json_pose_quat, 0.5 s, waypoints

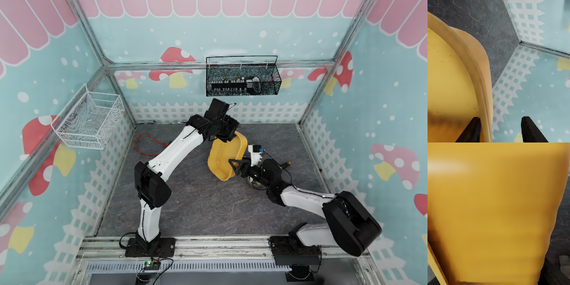R 323 -67 187, 70 69 -18, 51 -66 -55, 68. L 409 -64 298, 44 -64 -63, 50 -41 76, 42. Camera -124 44 880, 62 -1 -78, -1 -100 0
{"right": {"position": [0.323, -0.067, 0.187], "rotation": [0.404, -0.766, -0.072, -0.495], "gripper": 0.068}, "left": {"position": [0.409, -0.064, 0.298], "rotation": [0.418, 0.836, 0.344, 0.091], "gripper": 0.042}}

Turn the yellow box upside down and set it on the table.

{"right": {"position": [0.324, -0.068, 0.191], "rotation": [0.404, -0.761, -0.070, -0.503], "gripper": 0.062}, "left": {"position": [0.391, -0.012, 0.321], "rotation": [0.407, 0.833, 0.362, 0.095], "gripper": 0.043}}
